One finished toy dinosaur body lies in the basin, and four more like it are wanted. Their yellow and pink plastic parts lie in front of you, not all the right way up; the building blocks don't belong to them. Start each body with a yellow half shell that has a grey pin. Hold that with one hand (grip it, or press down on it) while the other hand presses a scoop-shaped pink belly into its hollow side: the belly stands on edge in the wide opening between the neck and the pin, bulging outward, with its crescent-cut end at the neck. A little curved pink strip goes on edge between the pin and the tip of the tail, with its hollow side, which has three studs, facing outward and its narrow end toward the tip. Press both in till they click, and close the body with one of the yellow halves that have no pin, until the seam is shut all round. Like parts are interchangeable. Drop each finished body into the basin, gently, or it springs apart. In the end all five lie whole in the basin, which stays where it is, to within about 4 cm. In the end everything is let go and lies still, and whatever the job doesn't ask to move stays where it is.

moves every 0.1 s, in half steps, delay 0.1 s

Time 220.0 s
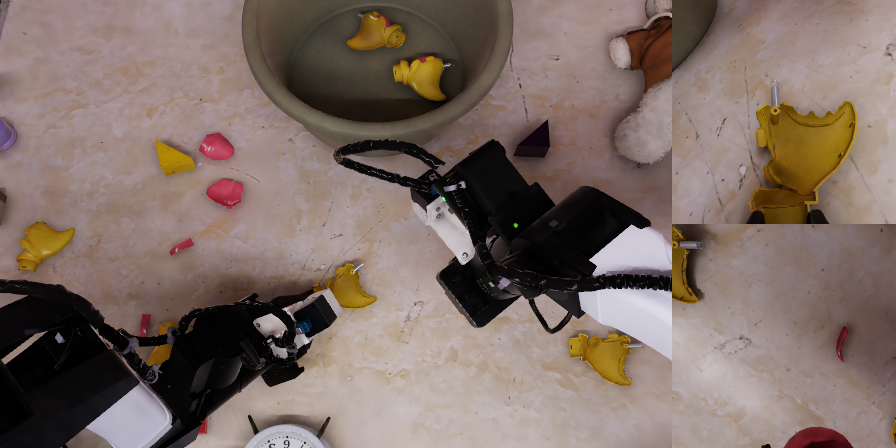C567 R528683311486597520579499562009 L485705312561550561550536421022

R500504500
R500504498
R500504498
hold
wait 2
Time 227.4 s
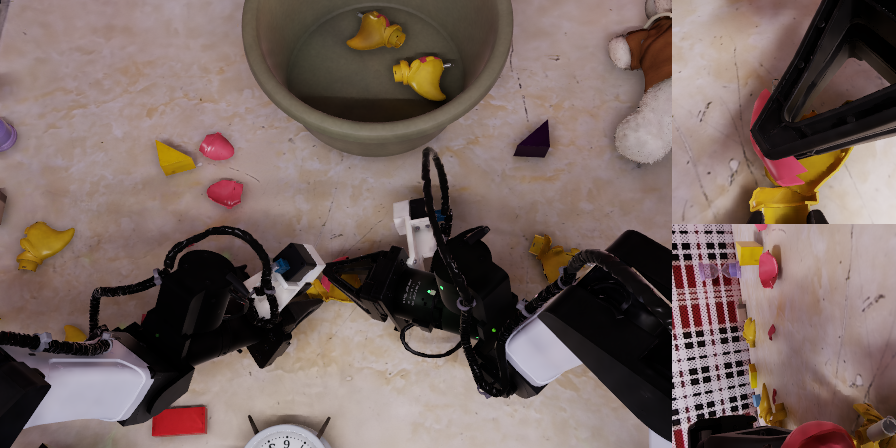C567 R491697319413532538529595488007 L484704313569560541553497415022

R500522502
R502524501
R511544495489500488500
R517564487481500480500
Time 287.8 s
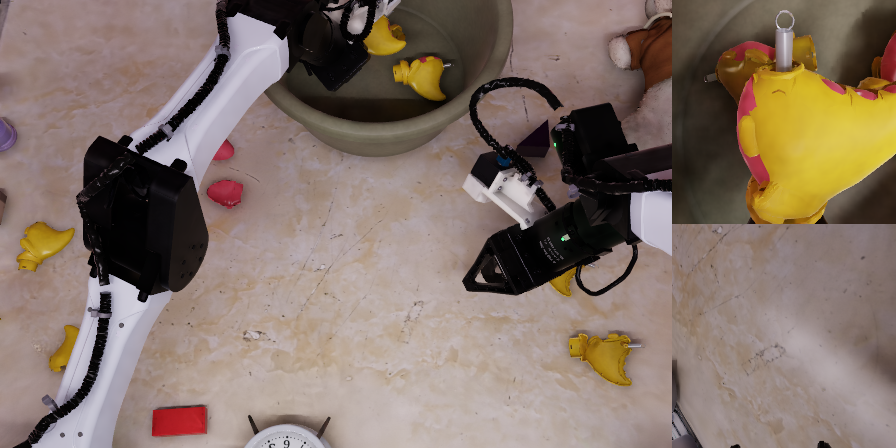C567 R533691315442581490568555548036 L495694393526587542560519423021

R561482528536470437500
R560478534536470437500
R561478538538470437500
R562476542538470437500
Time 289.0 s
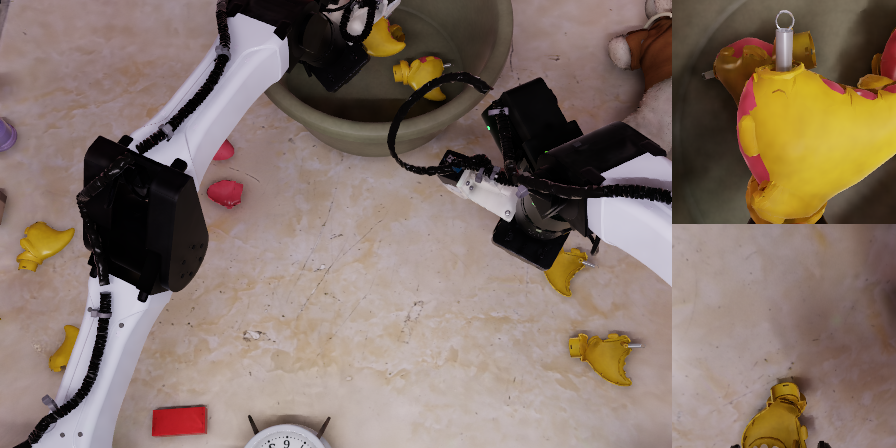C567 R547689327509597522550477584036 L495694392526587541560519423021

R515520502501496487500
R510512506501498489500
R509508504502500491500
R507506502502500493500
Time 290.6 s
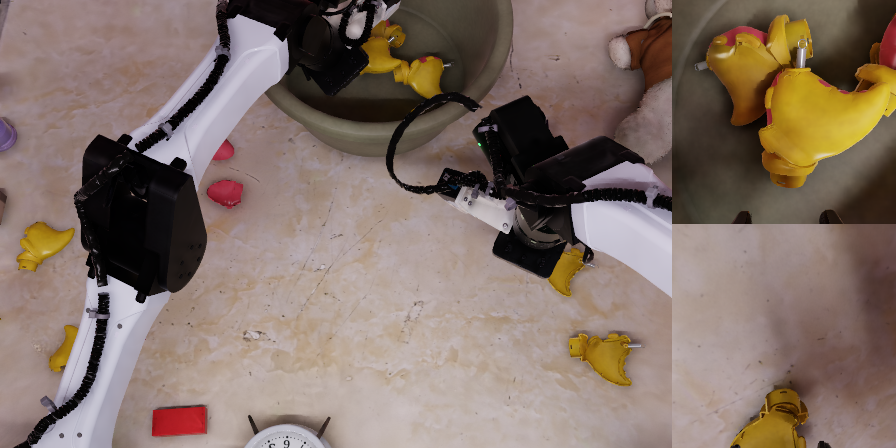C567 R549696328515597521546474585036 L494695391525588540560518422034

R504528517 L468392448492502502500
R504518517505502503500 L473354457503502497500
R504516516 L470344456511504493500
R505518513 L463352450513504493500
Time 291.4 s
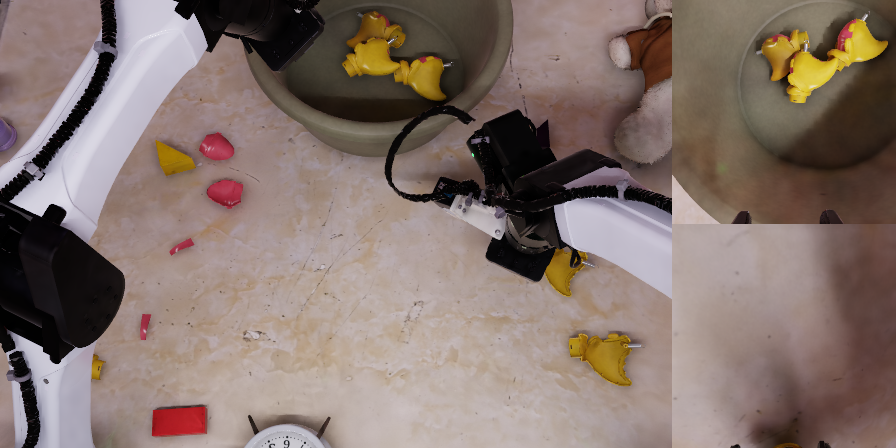C567 R549704330515596522545474585036 L482656374528585545561521424034

R506506507 L429518423496502499500
R506502507 L422534412490498501500
R505500505 L416548406477476498500
R507500504 L414558404467456494500
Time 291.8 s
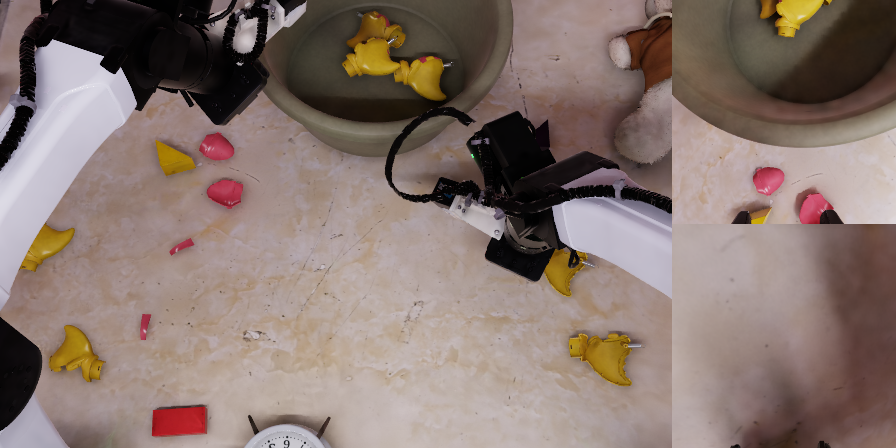C567 R549705331515596522545473585036 L468658358524588541563518424034

R507500502 L423566416458432488500
R507500502 L427576422451414486500
R505500503 L434580434449400484500
L437584438449392486500
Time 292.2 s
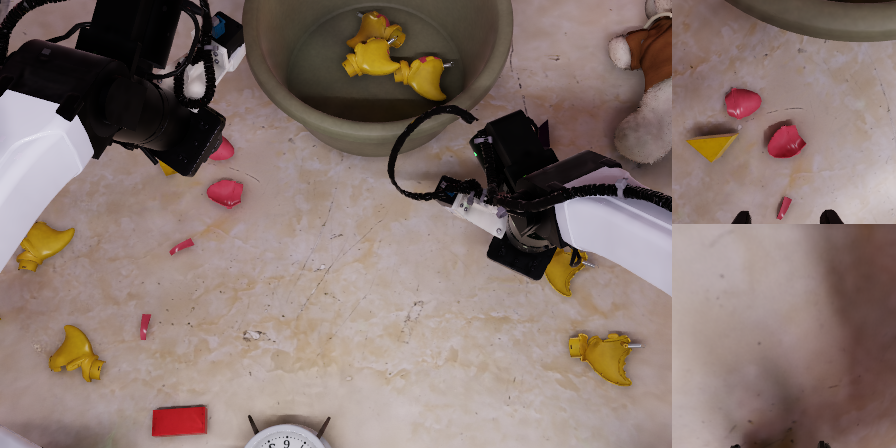C567 R550705331515596522546473585036 L456666344518593532584502446034

L443584444452386489500
L449584451455384493500
L458592471461386493500
L463606491467388492500
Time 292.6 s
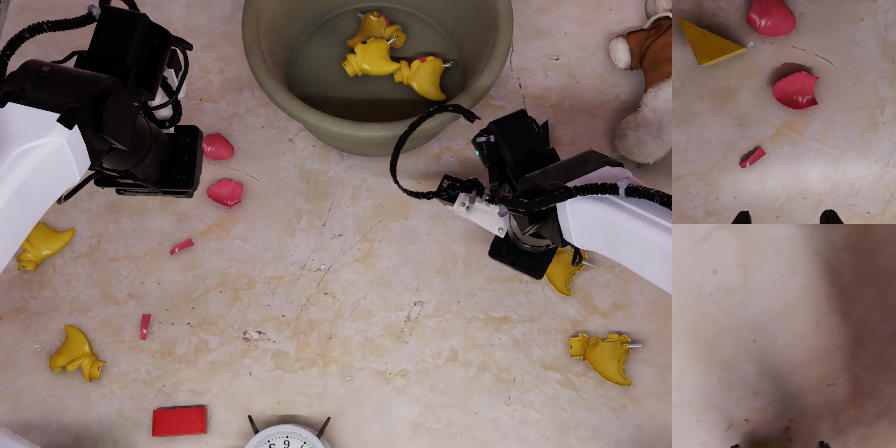C567 R550705331515596522546473584036 L449675337511597520599489497034

L464632480463406499500
L466644465462424503500
L474618461467450506500
L479584466475470508500
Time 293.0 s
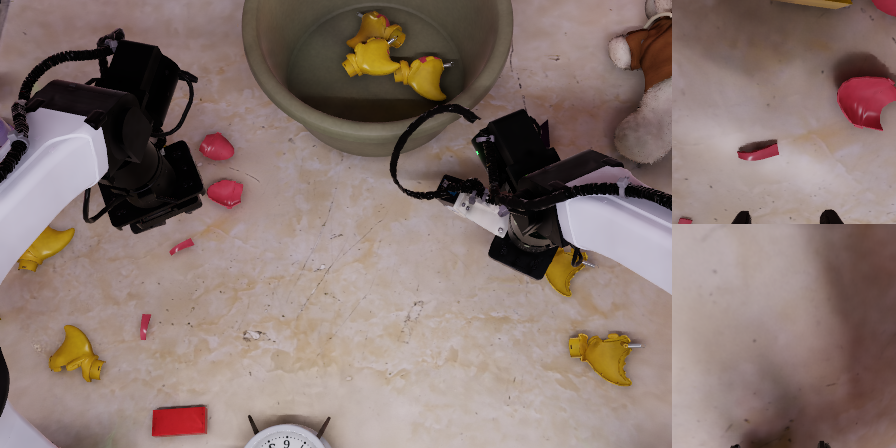C567 R550705331515596522546473584036 L445692333507600508591491541034

L485548483485484506500
L487532489489492505500
L487528489489494505500
L488530484487496505500
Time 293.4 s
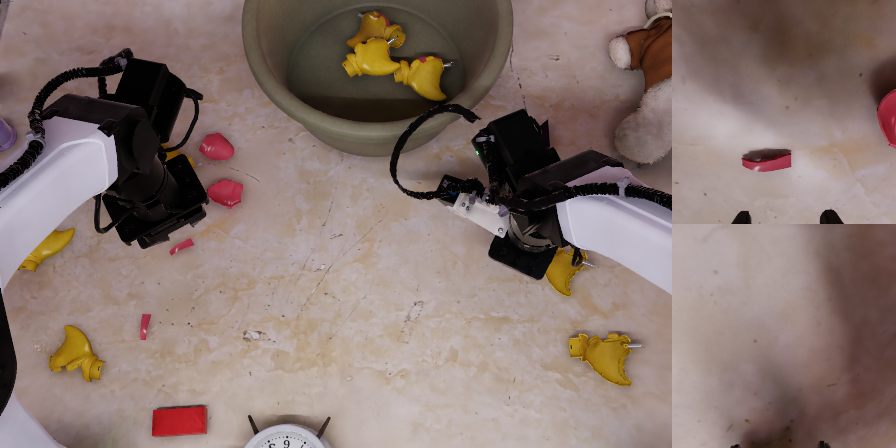C567 R550705331515596522546473584036 L444696332506600505587492548034

L487530483487496505500
L487530483487498505500
L488526484487498505500
L491516490491498504500
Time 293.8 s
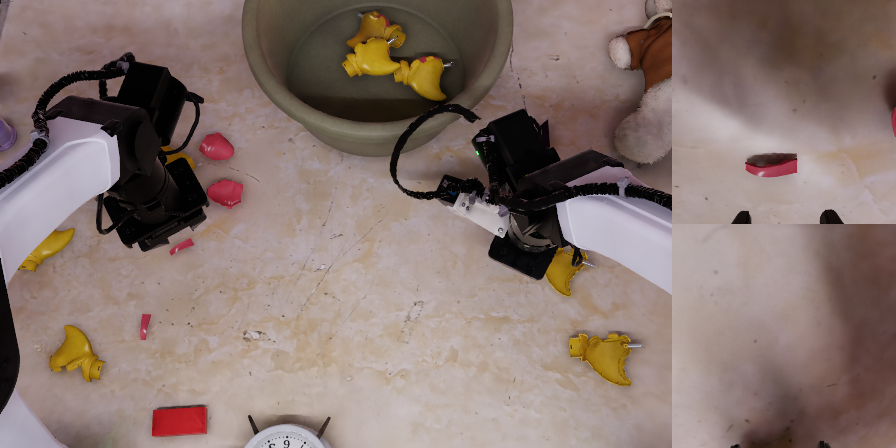C567 R550705331515596522546473584036 L444699332505600502587495550034

L494506493
L497498495
L499496496
L500496498
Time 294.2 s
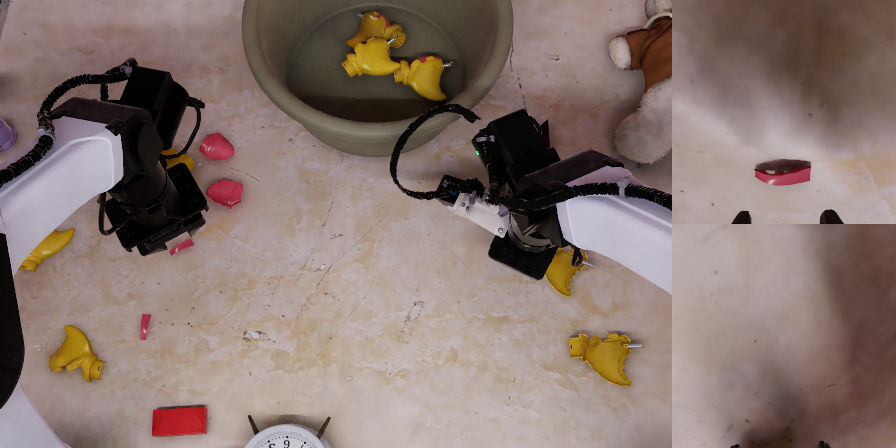C567 R550705331515596522546473584036 L443700331503600500586497550034

hold
L500496502
L501496504
L501496504
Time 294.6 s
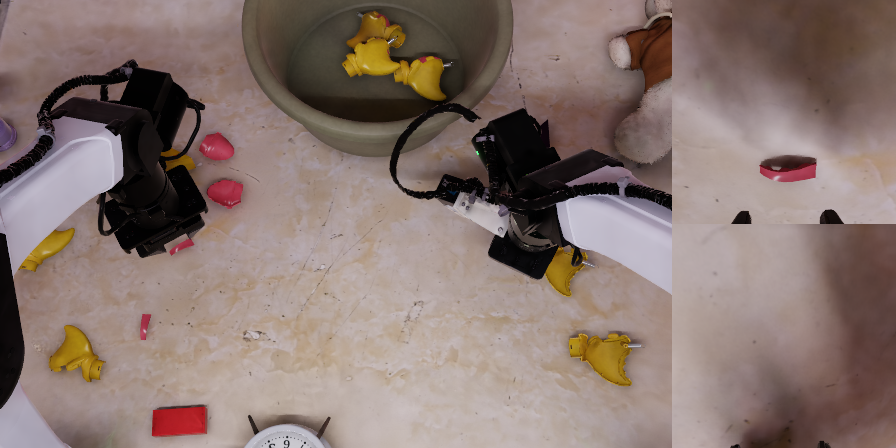C567 R550705331515596522547473584036 L443700330503600499586498551034

L501496504
L501496504
L501496504
L501498504
L501498504
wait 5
R500500498500500500495 L499512502502504500510
R500500498500500500495 L497524503502506500510
R500500500500500500490 L497532503502506500506
R500500500500500500490 L498538499
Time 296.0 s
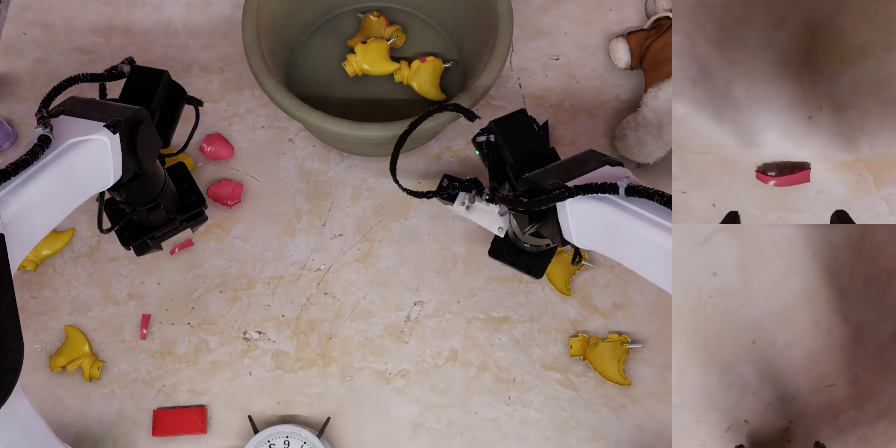C567 R550705331515596522547473584031 L443700331504600501586497550043

R500500500500500500490 L499540494
R500500500500500500490 L500536494
R500500498500500500490 L500532492
R500500500500500500491 L500532492
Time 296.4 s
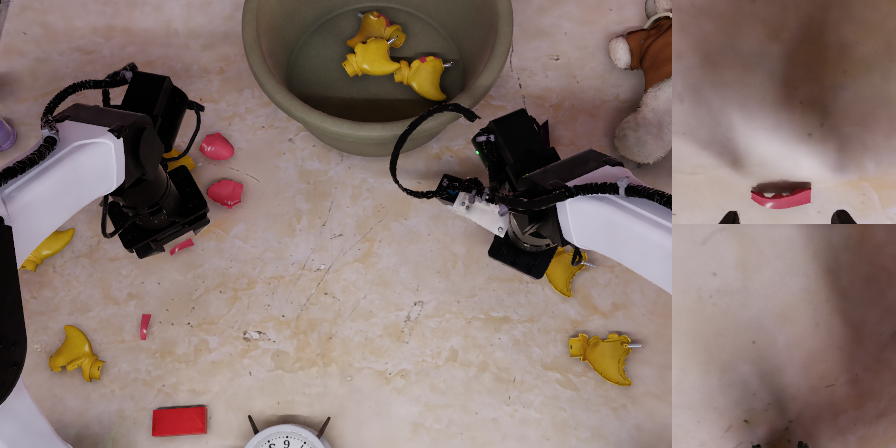C567 R550705331515596522547473584015 L442703332504600501587496550044

R500500500500500500493 L499532490
R500500500500500500495 L499532490
R500500500500500500495 L499530490
L499526490
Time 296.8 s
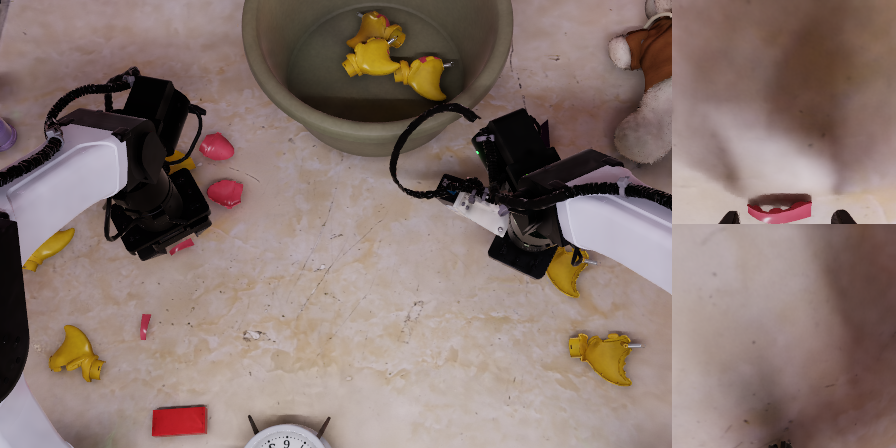C567 R550705331515596522547473584002 L443705332504600502587496550044

L499524488
L499522488
L499520488
R500500500500500500505 L497520488494504501500
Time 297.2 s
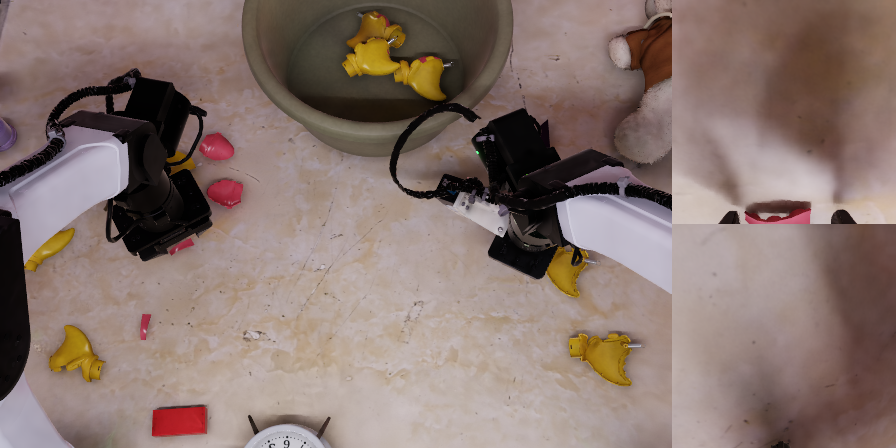C567 R550705331515596522547473584001 L443706332504600502587496550044

L497520488494504501500
L499516488
L498508492
hold
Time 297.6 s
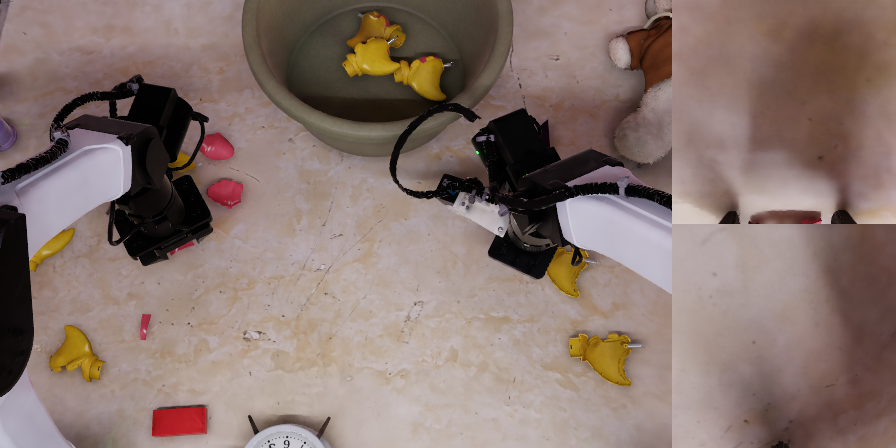C567 R550705331515596522547473584001 L442708331503600500587497549044

hold
R500500498500500500525 L500502498500500500495
R500500500500500500525 L500502498500500500495
R500500500500500500515 L500502498500500500490
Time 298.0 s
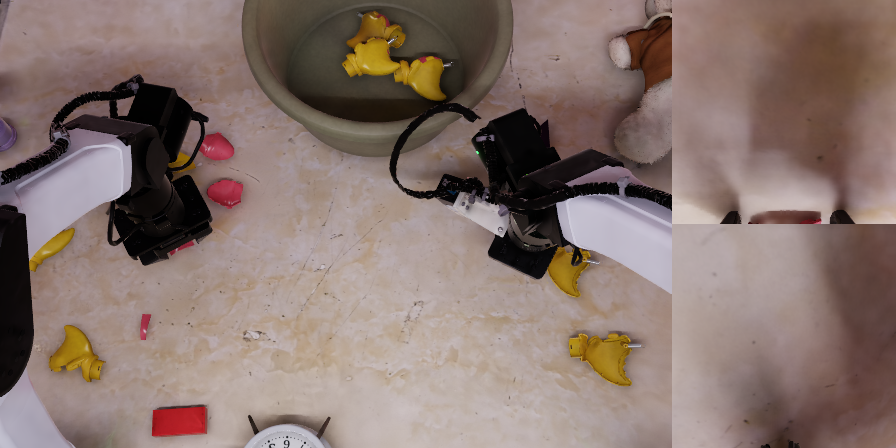C567 R550705331515596522547473584017 L442708331503600500587497548041

L501502498500500500490
L501502496500500500490
L501502496500500500492
L501502496500500500494
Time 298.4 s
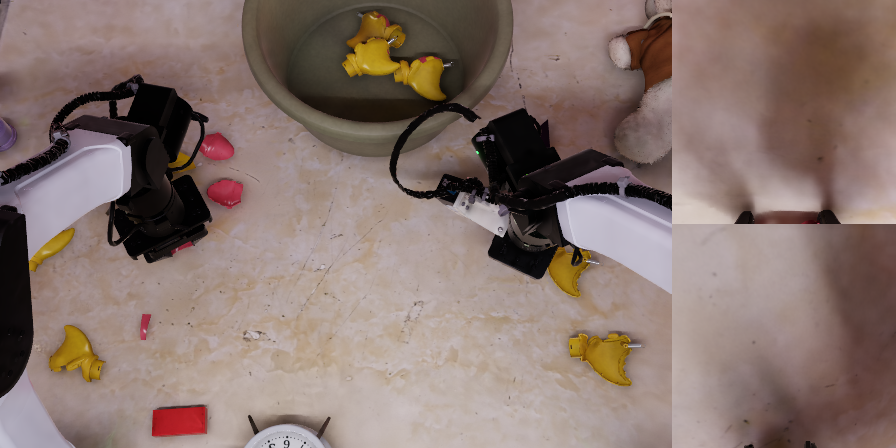C567 R550705331515596522547473584024 L442708331503600500588497548031

L501502496498500500495
L501502498498500500495
R514478467488502495500 L501502496498500500505
R531454436479502489500 L501502498
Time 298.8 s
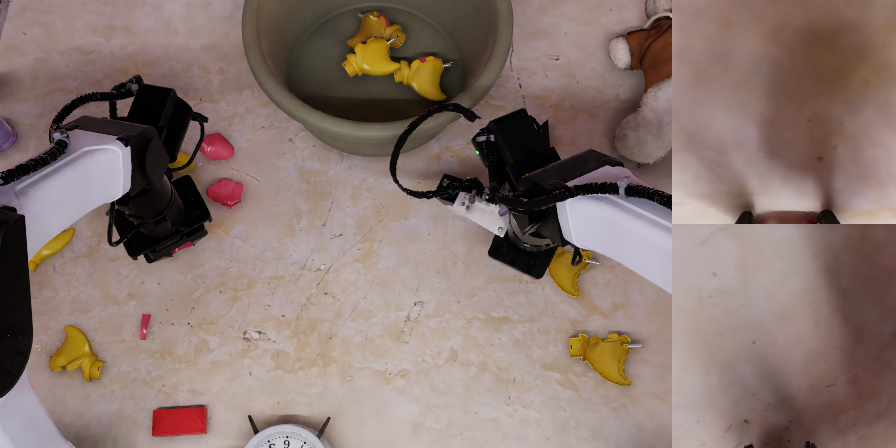C567 R550705331515596522546473584024 L442708331503600500588497548031

R520420456490502494500 L501502496
R501388489509502502500 L501502496
R477406516518500508500 L501502498
R464440521517500508500 L501502496
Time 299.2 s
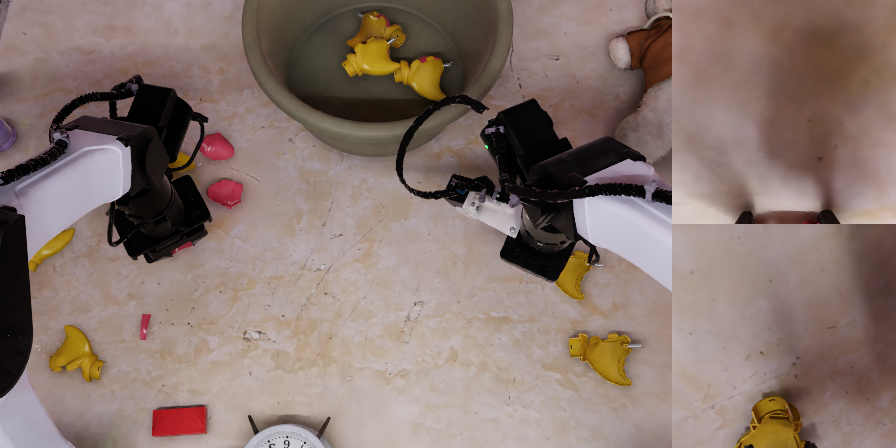C567 R552695328516597520546475585024 L442708331503600500588497548031

R477488500504500501500 L501502496
R488512486495502497500 L501502496
R499514488495502497500 L501502498
R501512489 L501502498
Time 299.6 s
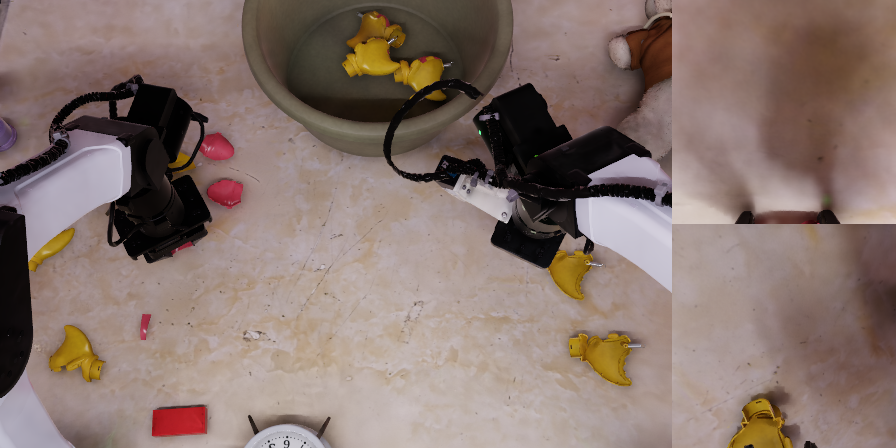C567 R548691330514596524546472584024 L442708331503600500588497548031

R502506491 L501502498
R501506489 L501502498
R501506489 L501502496
R501506489 L501502498
R501506489 L501502496
R502504491 L501502498
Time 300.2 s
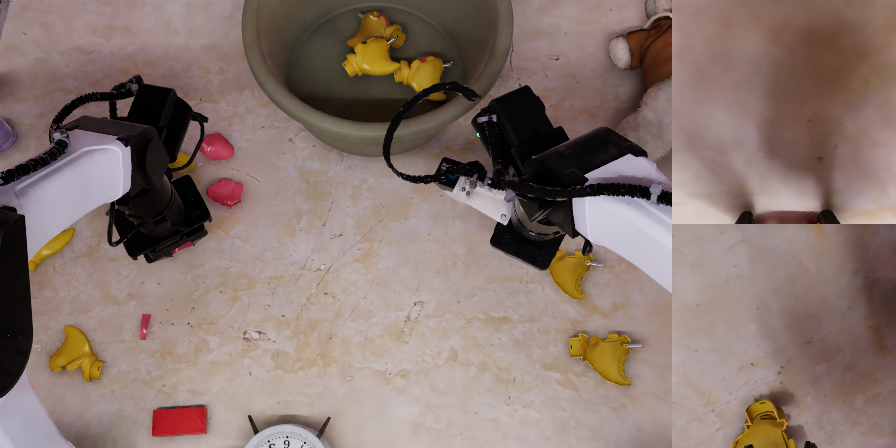C567 R548692329514596523547473584024 L442708331503600500588497548031

R503502495 L501502498
L501502496
L501502496
L501502498
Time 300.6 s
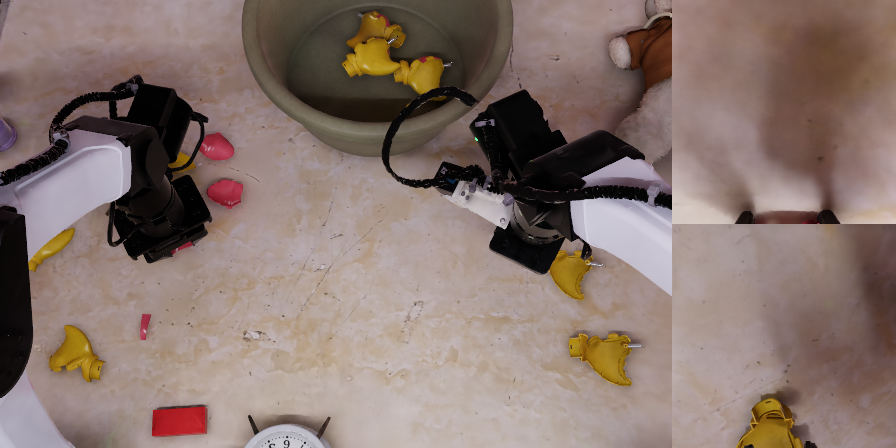C567 R548692328515596522547473584024 L442708331503600500588497548031

L501502498
L501502496
R501476489496496499512 L501502496
R505454478492492500512 L501502498
R511436452496476501507 L501502496
R512424433503462505500 L501502498
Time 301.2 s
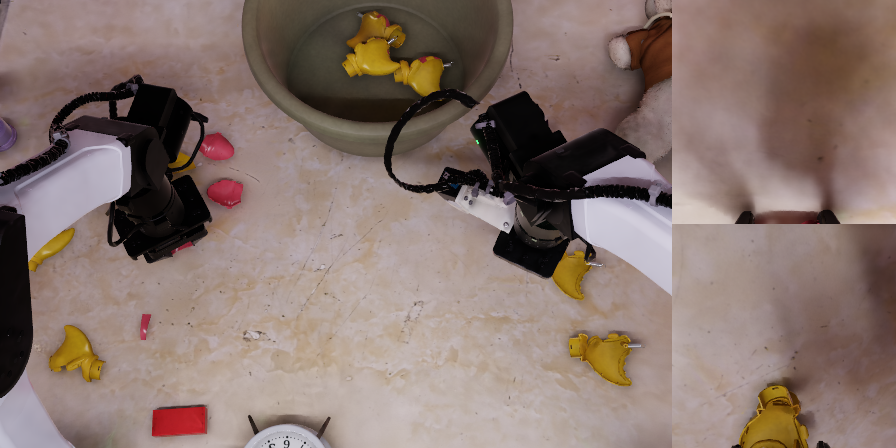C567 R550691326516597519545475586035 L442708331503600500588497548031

R519442404504452507500 L501502498
R523472385499446504500 L501502496
R518500392501446504500 L501502496
R510510409507446504500 L501502498
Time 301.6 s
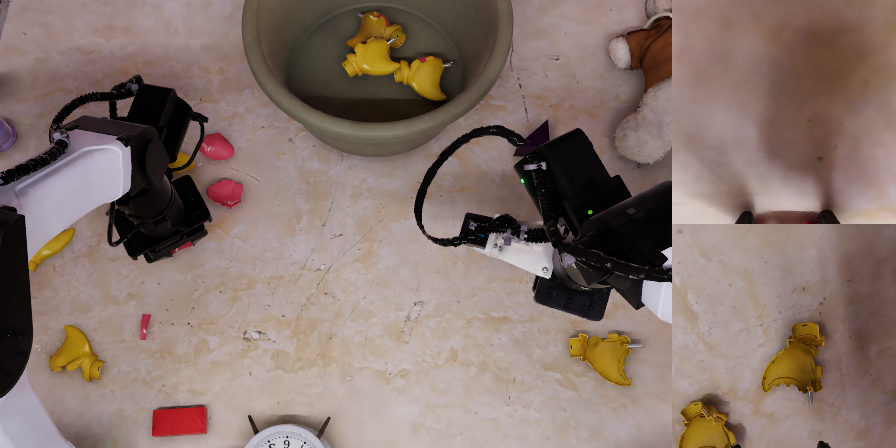C567 R554682311510596526528472592036 L442708331503600500588497548031

R508532424505454505500 L501502496
R508550434503460503500 L501502498
R504548458499472502500 L501502498
R497536478497482503500 L501502498
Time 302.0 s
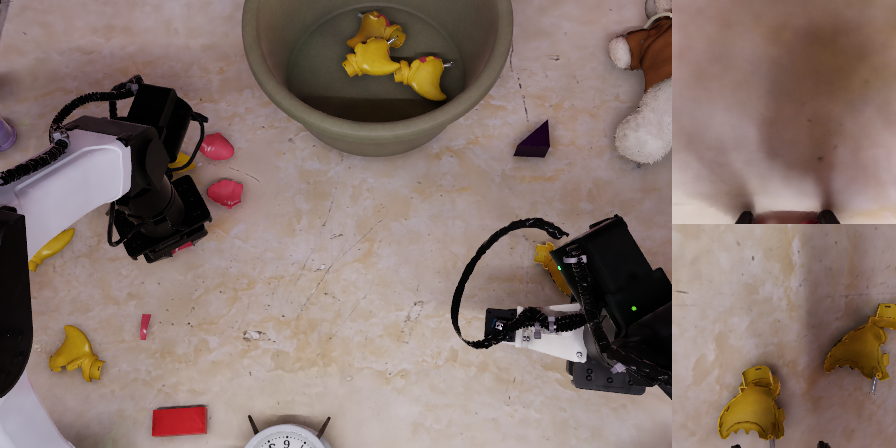C567 R559689295506596527509473596036 L442708331503600500588497548031

R486512501501488506500 L501502498
R484502508501492506500 L501502496
R485498508501494506500 L501502496
R485498506501494506500 L501502496
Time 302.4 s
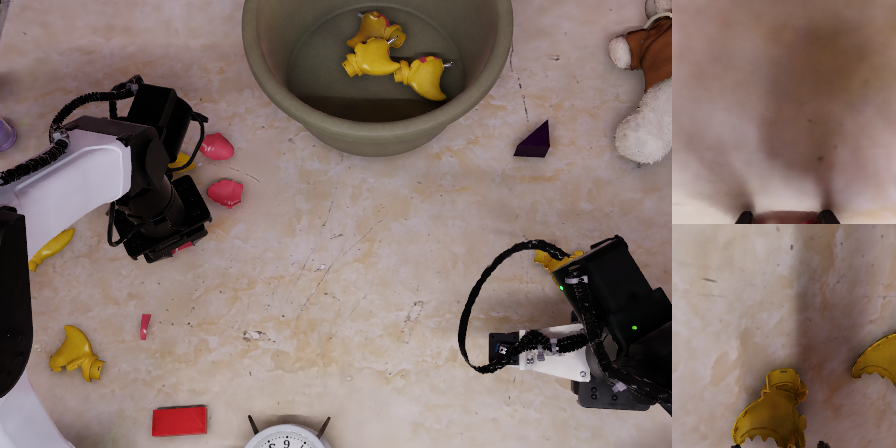C567 R560692293506596526505474596036 L442708331503600500588497548031

R485496506501494506500 L501502498
R485496506501496506500 L501502496
R489498505501496506500 L501502496
R491498506 L501502498
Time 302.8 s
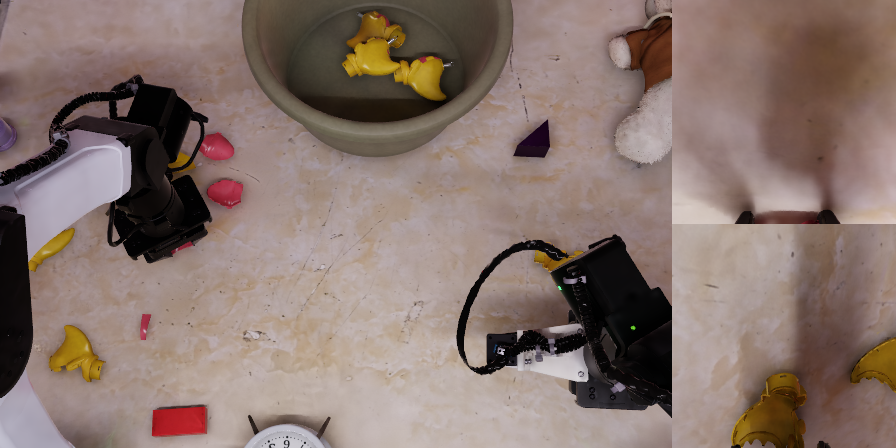C567 R559692293505596526504474596036 L442708331503600500588497548031

R495498505 L501502498
R499498502 L501502498
L501502496
L501502496
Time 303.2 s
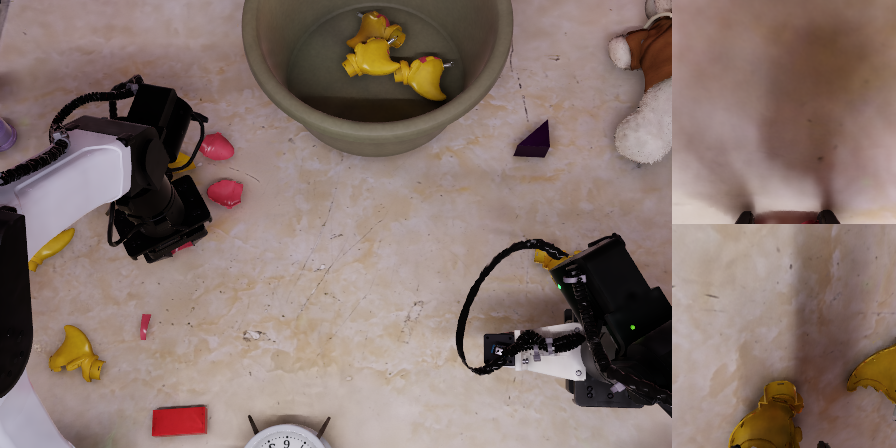C567 R558692294503596526503474596036 L442708331503600500588497548031

L501502498
R498516507500504500500 L501502498
R493534512 L501502496
R493546514 L501502496
R499548513 L501502498
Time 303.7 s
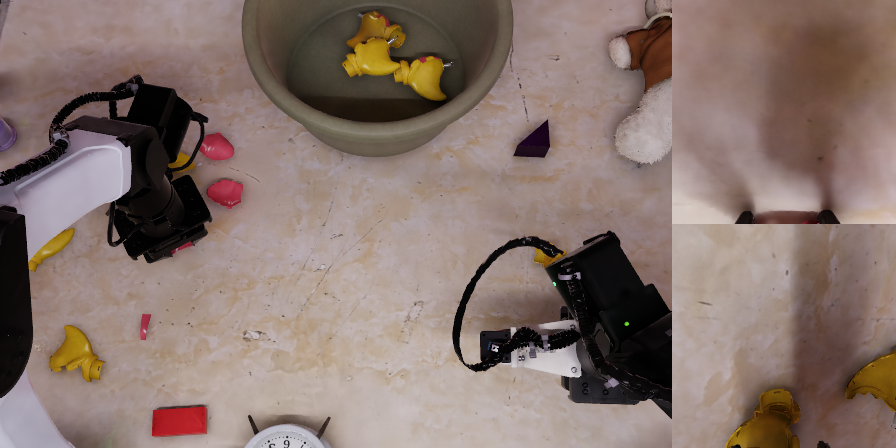C567 R557694295503597526503474597036 L442708331503600500588497548031

R499536513 L501502496
R499528513504504501500 L501502498
R501526510 L501502496
R504526507 L501502496
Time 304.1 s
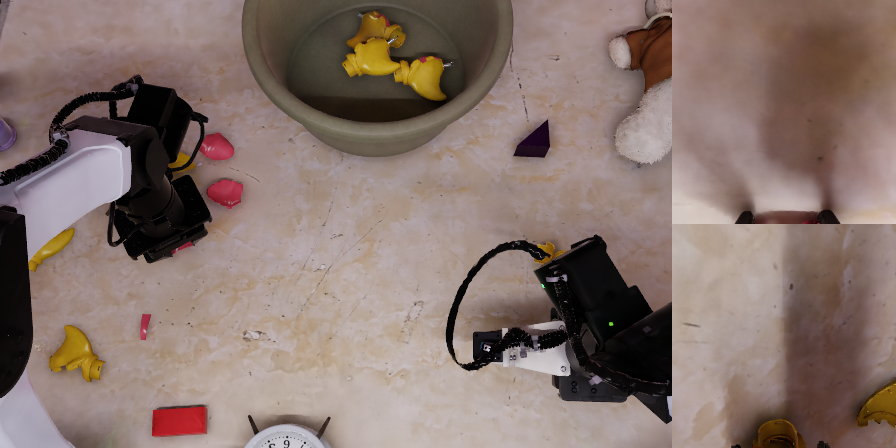C567 R556700296503596526503474596036 L442708331503600500588497548031

R505526505 L501502496
R505524505 L501502498
R505522503 L501502496
R505520503 L501502498
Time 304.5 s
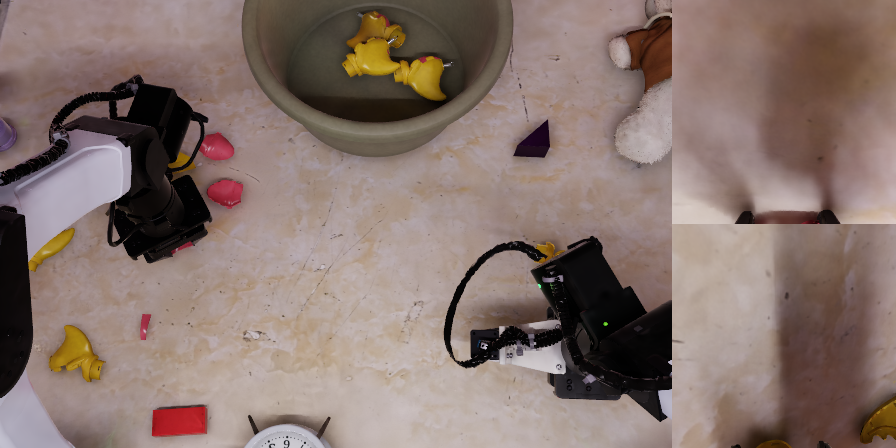C567 R556703297503596527504473596036 L442708331503600500588497548031

R506514500 L501502496
R506510499 L501502496
R507508496 L501502498
R507508494 L501504496
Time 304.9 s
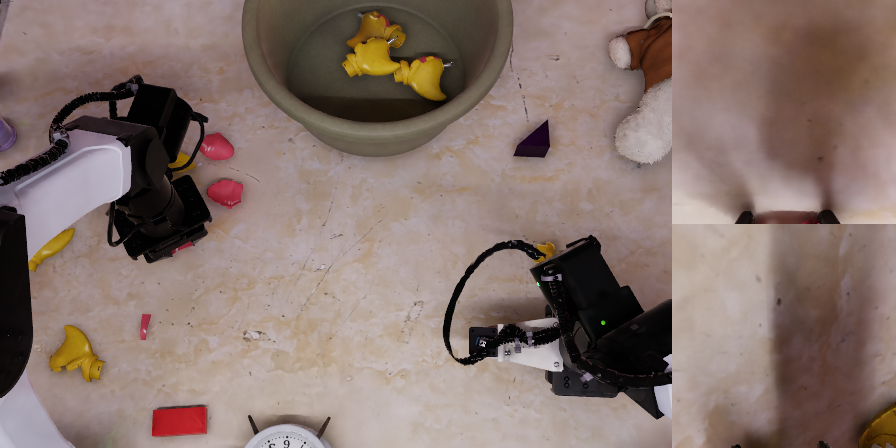C567 R556704298502596528504472596036 L442708331503600500588497548031

R506510492 L501502496
R506508492 L501502496
R505506495 L501502498
L501502498
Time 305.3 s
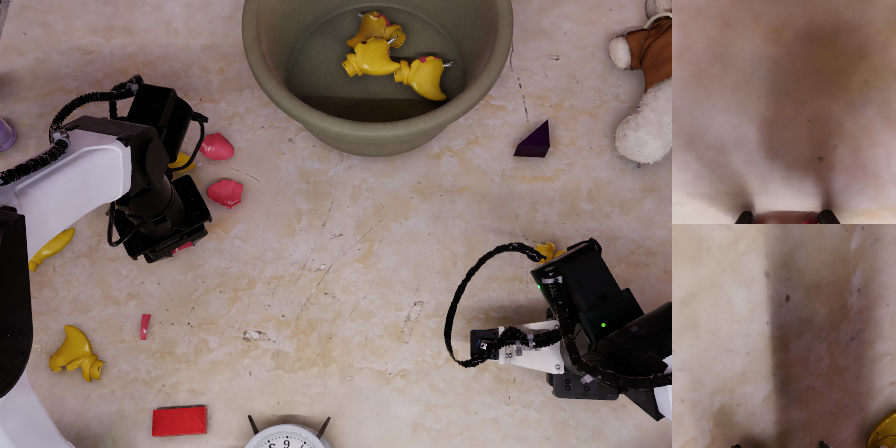C567 R557705298503596527504473596036 L442708331503600500588497548031

L501502496
R502500500500500500495 L501502498
R502500500500500500495 L501502496
R500500500500500500490 L501502496
R500500500500500500490 L501502496
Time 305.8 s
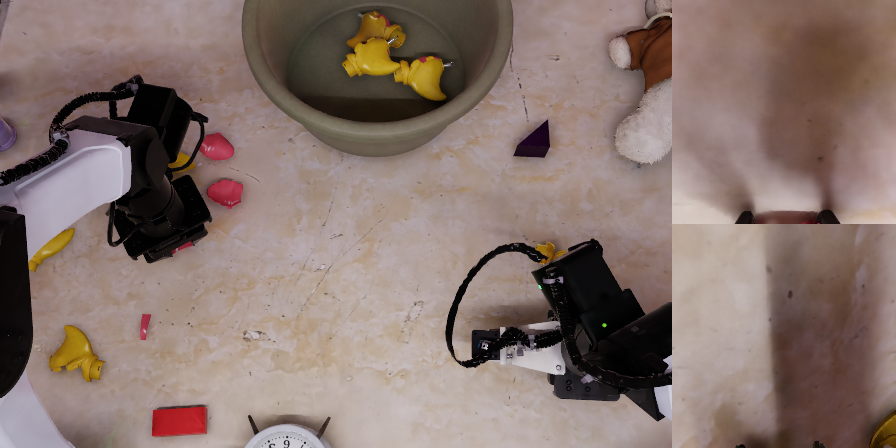C567 R557705297503596526504473596030 L442708331503600500588497548031

R498498500500500500490 L501502496
R498500500500500500490 L501502496
R498500500500500500490 L501502496
R500500500500500500491 L501502496
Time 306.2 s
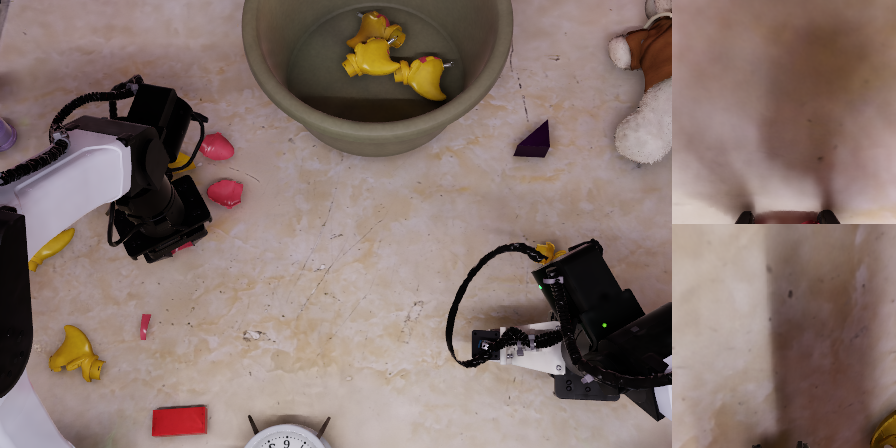C567 R557705297503596526504473596015 L442708331503600500588497548031

R500498500500500500493 L501502498
R500498500500500500495 L501502496
R498498500500500500495 L501502498
L501502498
